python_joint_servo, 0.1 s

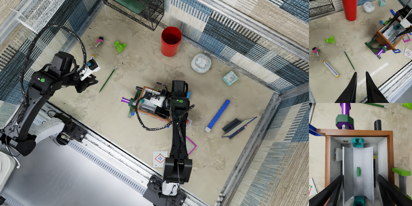R joints 28 115 99 -65 -27 -73, 339 -43 132, -8 47 -88, 98 21 2, 78. L joints 3 64 69 -65 25 24, 262 248 243, 47 -39 -79, -50 -86 12, 19. Camera 163 -126 1189, 16 9 -98, 53 -85 0
right.servo_j([0.480, 2.001, 1.729, -1.127, -0.464, -1.268])
right.gripper.move(0.078)
left.servo_j([0.052, 1.112, 1.196, -1.126, 0.430, 0.425])
left.gripper.move(0.019)

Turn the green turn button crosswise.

right.servo_j([0.463, 1.995, 1.811, -1.247, -0.441, -1.301])
right.gripper.move(0.077)
left.gripper.move(0.018)
